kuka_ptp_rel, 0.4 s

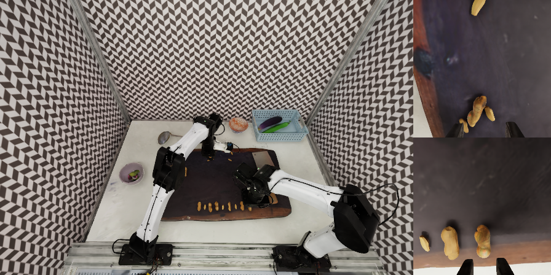R joints 46 90 59 -59 1 43, 183 -120 73, -1 -1 -100, 4 -100 1, 22. L joints -29 138 129 -74 6 65, 430 53 79, 5 -14 -99, -100 6 -6, 36. Camera -101 74 865, 63 0 -77, 1 -100 1

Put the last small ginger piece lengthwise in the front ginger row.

R: PTP_REL {A1 0.02, A2 -0.12, A3 -0.03, A4 -0.05, A5 0.00, A6 0.02}
R: GRIP(21.1)
L: PTP_REL {A1 0.35, A2 -0.65, A3 -3.48, A4 3.72, A5 1.22, A6 7.17}
